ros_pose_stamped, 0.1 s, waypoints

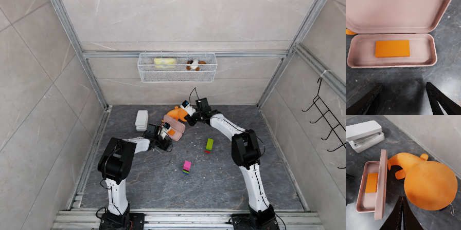R 551 -9 100, 47 56 -68, 78 -63 1, 4. L 434 124 20, 50 -41 -76, -61 -79 3, 75. Camera -107 66 901, 65 1 -76, 1 -100 -1
right_pose: {position: {x: 0.5508, y: -0.0092, z: 0.0996}, orientation: {x: -0.826, y: -0.397, z: -0.364, w: 0.166}}
right_gripper: {position: 0.0040}
left_pose: {position: {x: 0.4344, y: 0.1237, z: 0.0198}, orientation: {x: 0.890, y: -0.300, z: 0.320, w: 0.123}}
left_gripper: {position: 0.0755}

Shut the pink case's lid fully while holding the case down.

right_pose: {position: {x: 0.5521, y: 0.0002, z: 0.0829}, orientation: {x: -0.819, y: -0.405, z: -0.367, w: 0.176}}
right_gripper: {position: 0.0047}
left_pose: {position: {x: 0.4412, y: 0.1175, z: 0.0372}, orientation: {x: 0.839, y: -0.284, z: 0.440, w: 0.150}}
left_gripper: {position: 0.0757}
